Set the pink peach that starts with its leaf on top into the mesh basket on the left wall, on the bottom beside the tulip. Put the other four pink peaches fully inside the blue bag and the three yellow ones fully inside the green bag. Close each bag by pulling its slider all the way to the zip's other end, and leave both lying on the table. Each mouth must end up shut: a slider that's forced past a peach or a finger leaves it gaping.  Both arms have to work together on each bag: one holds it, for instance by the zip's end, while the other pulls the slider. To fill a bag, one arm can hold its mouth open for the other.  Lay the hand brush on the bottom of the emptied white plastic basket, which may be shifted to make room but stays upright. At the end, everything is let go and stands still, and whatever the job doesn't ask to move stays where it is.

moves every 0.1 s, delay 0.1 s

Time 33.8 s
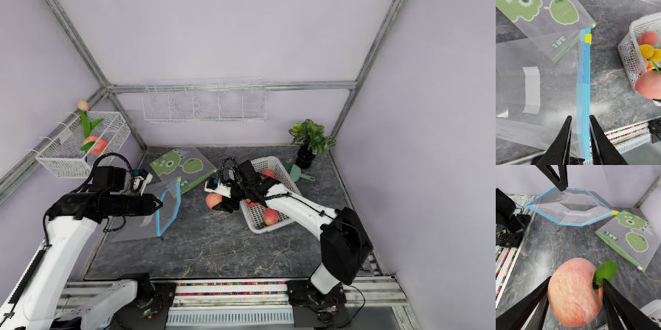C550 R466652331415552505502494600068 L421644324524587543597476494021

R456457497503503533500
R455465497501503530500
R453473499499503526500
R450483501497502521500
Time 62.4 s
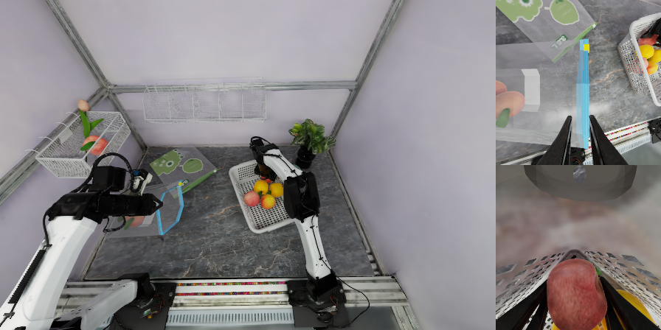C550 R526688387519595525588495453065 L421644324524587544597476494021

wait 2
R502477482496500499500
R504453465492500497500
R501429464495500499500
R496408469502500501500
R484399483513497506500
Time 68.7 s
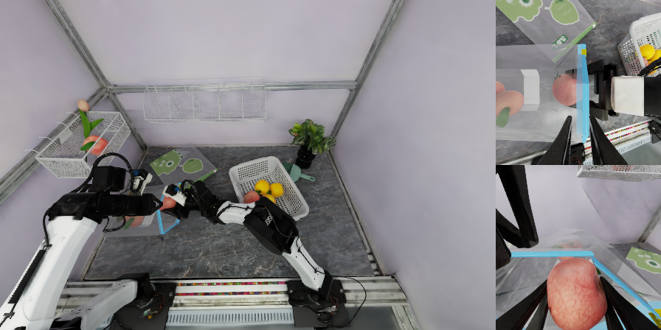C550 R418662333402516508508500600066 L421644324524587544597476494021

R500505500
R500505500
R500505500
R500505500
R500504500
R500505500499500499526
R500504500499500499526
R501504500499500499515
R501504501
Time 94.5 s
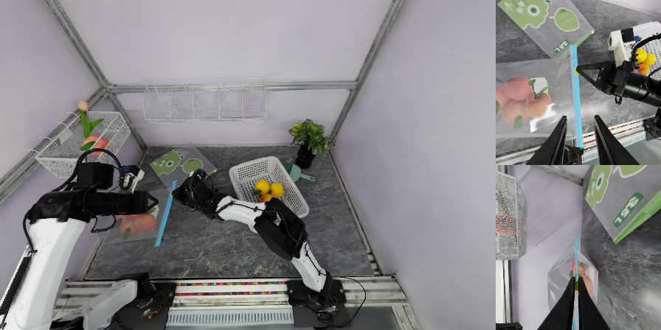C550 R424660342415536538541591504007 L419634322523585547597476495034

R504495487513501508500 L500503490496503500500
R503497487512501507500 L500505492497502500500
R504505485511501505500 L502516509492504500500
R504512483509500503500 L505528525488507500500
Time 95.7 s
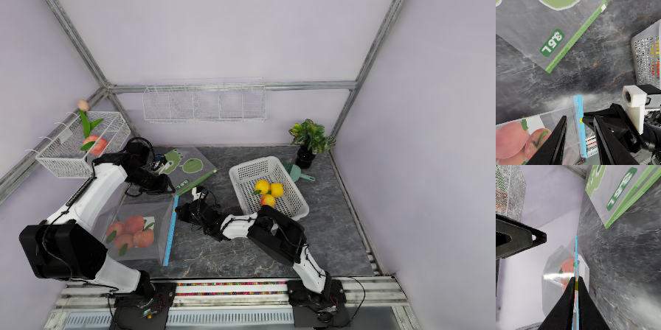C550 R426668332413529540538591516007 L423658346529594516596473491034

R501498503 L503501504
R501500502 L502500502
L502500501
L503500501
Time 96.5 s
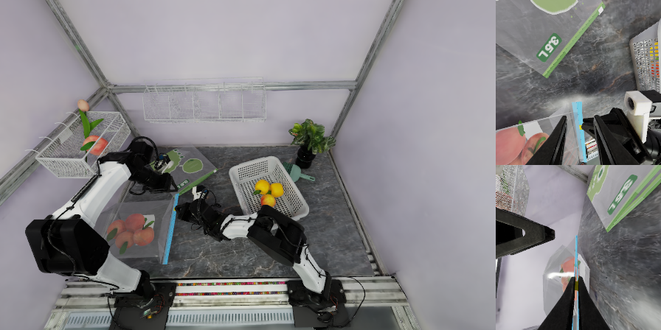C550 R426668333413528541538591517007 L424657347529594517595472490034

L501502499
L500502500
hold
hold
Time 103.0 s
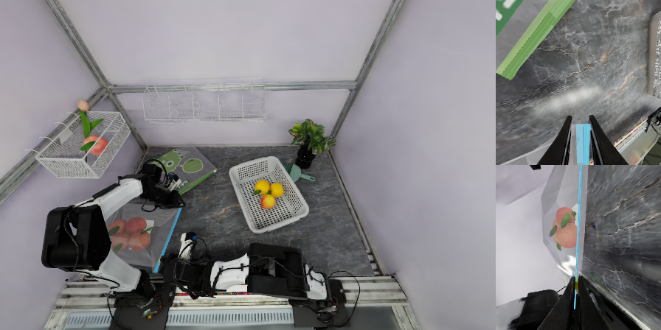C550 R422677287417542537544590496007 L428682342542590511591459490021

R499513484501498497500 L489514515505498504500
R499515485501498496500 L488514515505498504500
R500516486501498496500 L488514515505498504500
R500515489502498496500 L488513514505498504500
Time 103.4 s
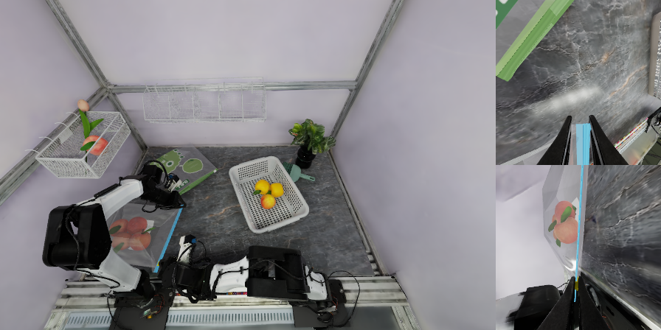C550 R422678284417542536544590496007 L428683342543590511590458491021

R500514491502499496500 L488511514505499505500
R500513493502499497500 L488509514505499505500
R500512493502499497500 L489509514505499505500
R500512493502499497500 L489509514505499505500
R500512493502499497500 L489509514505499505500
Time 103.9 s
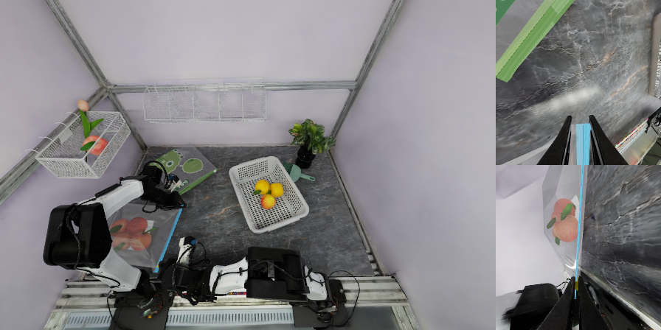C550 R421678283417542535544590496007 L428684342543590511590458491021

R501511494502499497500 L489508513505499505500
R501508497502500497500 L490505511505499505500
R502506500501500497500 L491503509505500505500
R502504500501500497500 L493502509505500504500
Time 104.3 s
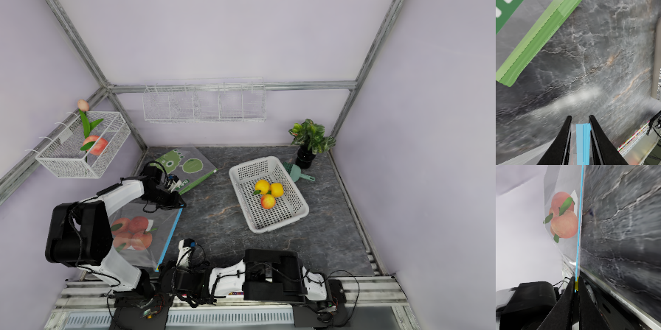C550 R421680281416542535544590497007 L427686343543589512590458491021

R502503500 L493501509504500504500
R502503500 L494500508504500503500
R502503500 L495500507504500503500
R501502499 L496499507503500502500
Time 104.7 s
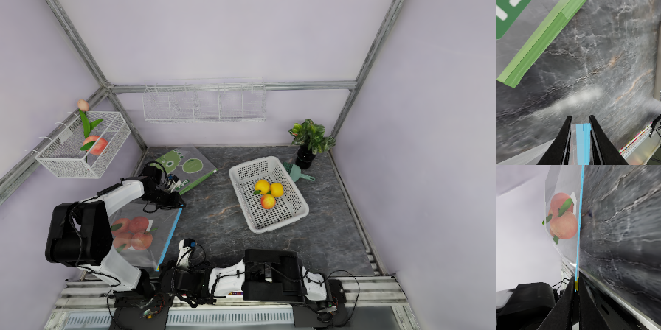C550 R421680282417543536545589498007 L426686344541590513591459491021

R501502498 L497499506503500502500
R501501498 L498499505503501501500
R500501498 L499498505
L499498504
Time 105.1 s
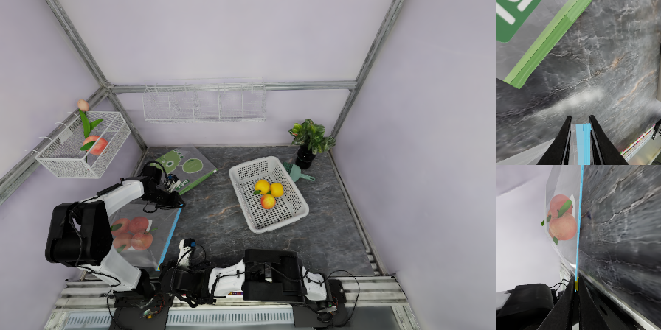C550 R422681282418544536546589498007 L426687344540591514592461491022

R500500498 L500498504
R500500498 L500498504
R500500498 L500498503
R500500498 L500498503
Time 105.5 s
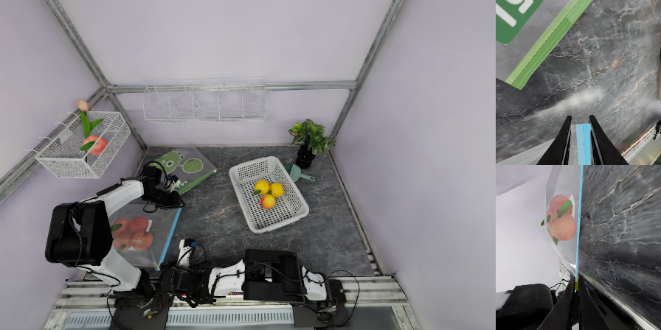C550 R422681282418544537546589498007 L425687344540591514592461490022

R500500498 L500498503
R500500498 L500498503
R500500498 L501498503
R500500497 L501498503
R500500497 L501498503
R500500497 L501498502
R500500498 L501498502
R500500498 L501498502
R500500495 L501499502
R499500493 L501499502
R499500491 L501499502
R499500488 L501499502
R499499489 L501499502
R499500489 L501499502
R499500489 L501499502
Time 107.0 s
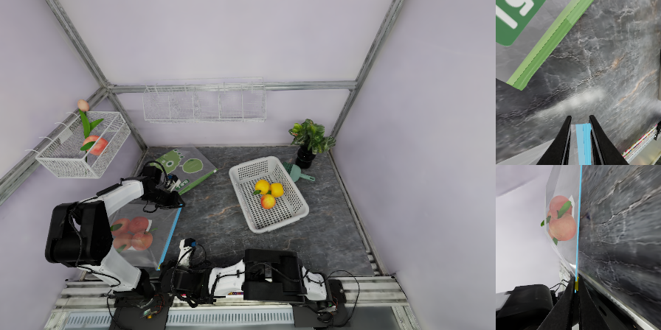C550 R422681283418544537547588498007 L425687344540591515592461490022

R499500489 L500499502
R499500489 L501499502
R499500489 L501499502
R499500489 L501499502
R499500489 L500499502
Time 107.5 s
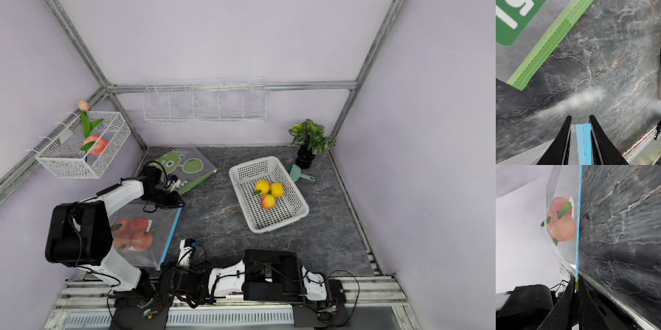C550 R422681283418544538546589497007 L425687344540591515592461490022

R499500489 L501499502
R499500489 L501499502
R498500489 L501499502
R498500489 L501499502
R498500489 L501499502
R499500494499498500524 L500502499
R500500500499498500524 L500506496
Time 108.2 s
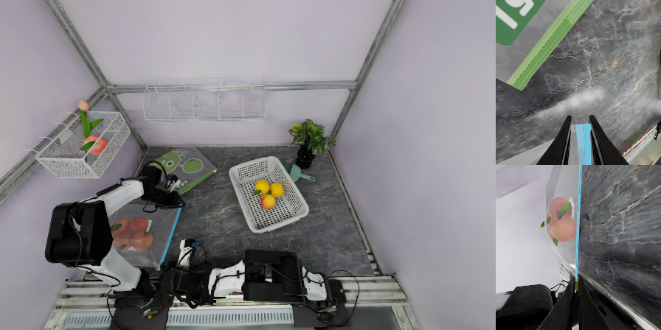C550 R422681281418544536547588498016 L425686346538591518592463488022

R501499505500500500514 L502507489497499499517
R504498524502506500500 L506510472488498496517
R505498532503509500500 L509513461482497495511
R505498533503509500500 L510514455479497494500
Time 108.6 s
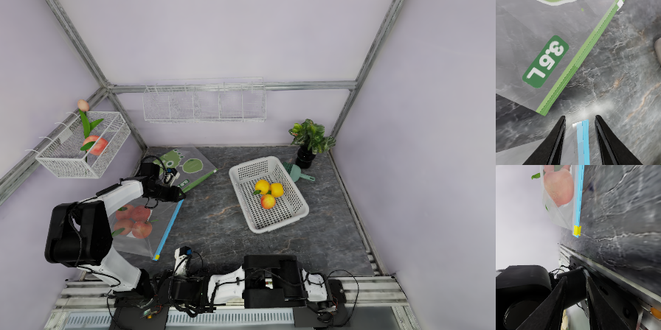C550 R420682273415545527547588499030 L423685355535588532593470480038

R506498533503509500500 L510515453477496494500
R506498533503510500500 L510515452477496494500
R522492523504509498500 L510513455478496494500
R537487508504507495500 L509509459480497494500
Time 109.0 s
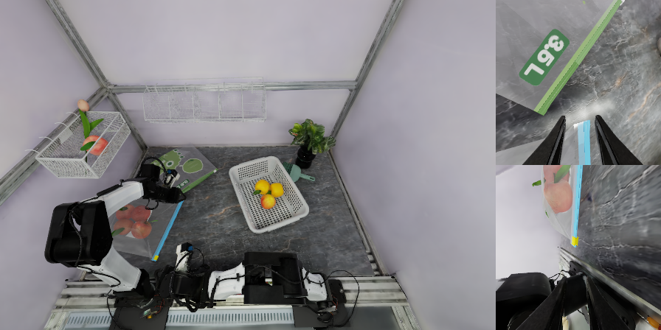C550 R422682279417546531547588498030 L423687353536589529593468483038

R545472497502504494500 L507488465481498496500
R541458490501501495500 L505469472482499498500
R535447491500497496500 L501459492491504504500
R534448495499494494500 L498457509500508508500
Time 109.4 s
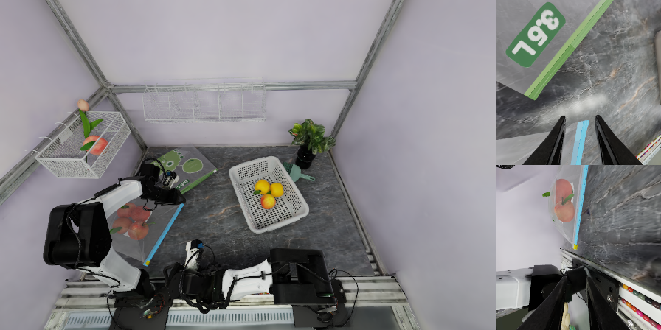C550 R434667277417546532548588498030 L424680351538590523592464487038

R543468510501489486500 L499473515507518515500
R552487522503484480500 L500488517510526521500
R561504539507481474500 L501499520513533525500
R568515543508477471500 L499504526516535528500
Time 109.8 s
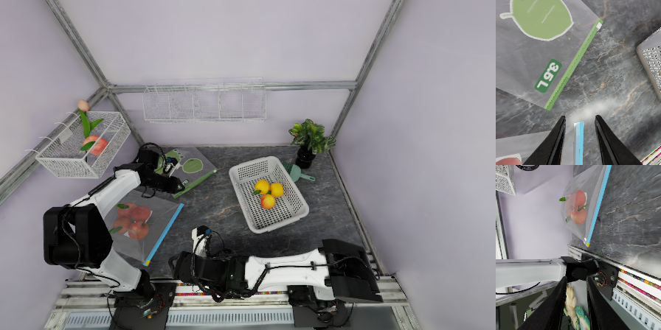C550 R447651285418551526554584505030 L425671360530590533592482465038

R570520541509474470500 L499506531518537528500
R569520537509472470500 L499505534520537528500
R566512535509470471500 L499518523513530522500
R562502536510469474500 L498532509505522517500
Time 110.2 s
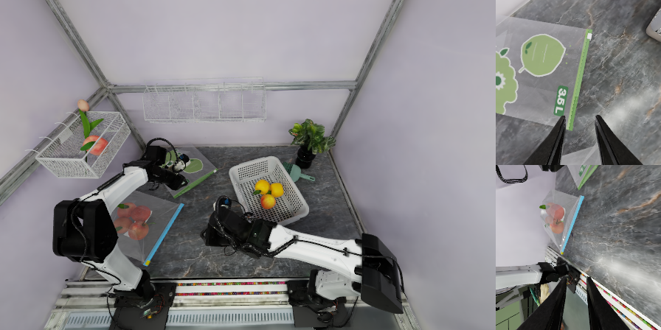C550 R468654305432570520573564523030 L426671370522587544576512436038

R559496539511469477500 L497532499499514511500
R557500540511469478500 L497528492495508508500
R556509540509470478511 L498517492495505506500
R557514540507472479511 L499512493495503505500
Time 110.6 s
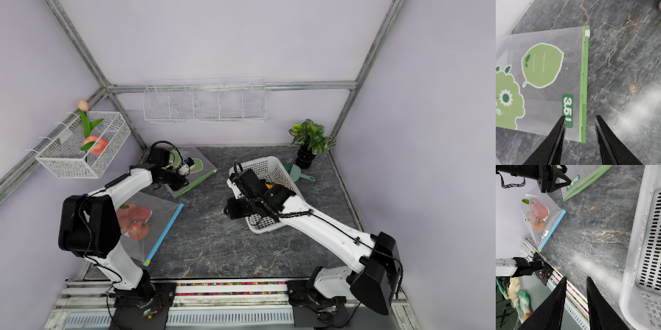C550 R487649325443580518577544547035 L425676372521587545569520430038

R558517539505474481520 L499513491494503504500
R557516540504477483515 L499513490493503503500
R556517540503478485522 L499513490493502503500
R555516542502479486515 L499510491494501502500
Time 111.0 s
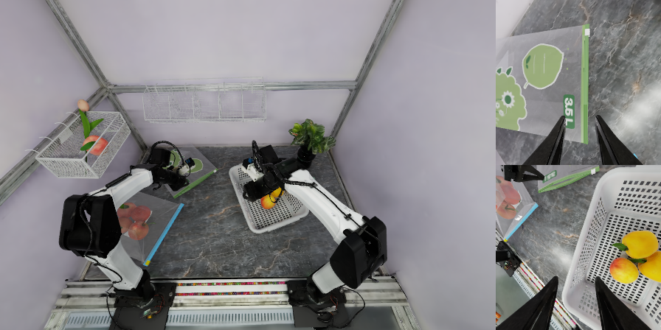C550 R506652343455588517574526562061 L425678371520588543567520428038

R554515547504480487522 L500505494496500501500
R552513553506480488515 L500500497
R540521549507483490515
R528528545507485491508 L500498501
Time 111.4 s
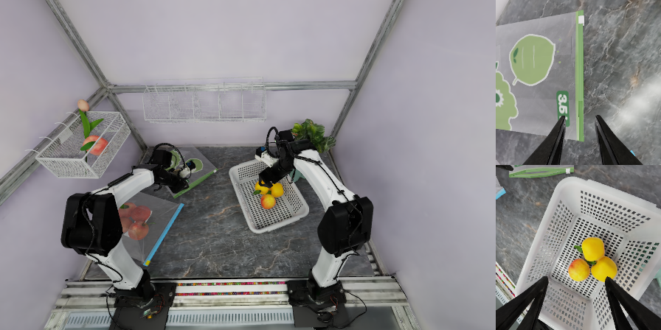C550 R524655363462590520567511574087 L425680369519590539566518427038

R508546520500489494500 L500498502
R492558504495492496500 L500498503
R490546496494496498500 L500497503
R492532495494498498500 L500497503
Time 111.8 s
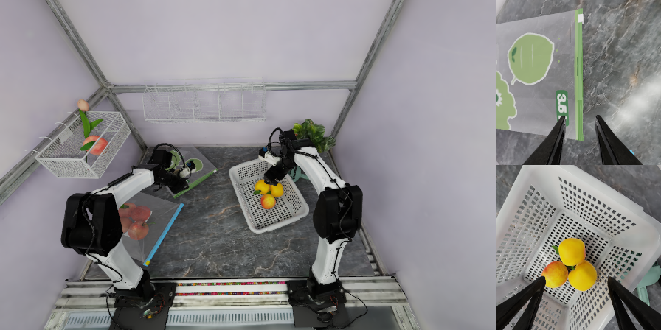C550 R526667366466592516560508579090 L425680369519590539566518427038

R495516500497499499500 L500498502
R498511500
R498511498496500500500
R498512497496500500500
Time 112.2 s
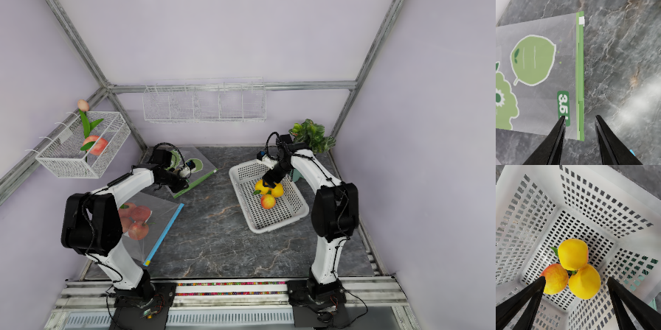C550 R526669367466592517560507580090 L425679369519590540566518427038

R498511496496500500500
R498508496496500500500
R499505497
R499503497
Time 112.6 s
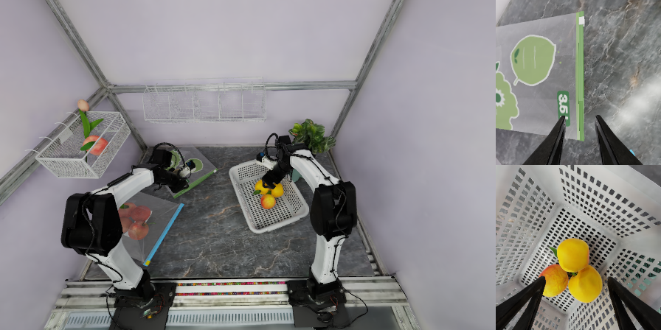C550 R525671367466593515560509580090 L425679369519590540566518427038

R499501497
R500499498
R500499498
R499499499
hold
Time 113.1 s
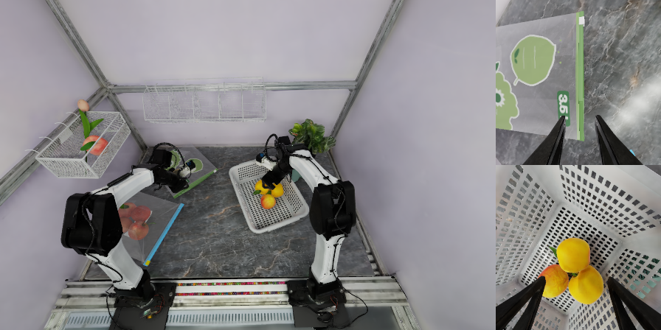C550 R525672367466593514560509580090 L425679369519590540566518427038

hold
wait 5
R493509505503500500500 L503509508501500500500
R486520509504500501500 L505517516503500500500
R483531509504500500500 L507526519502500500500
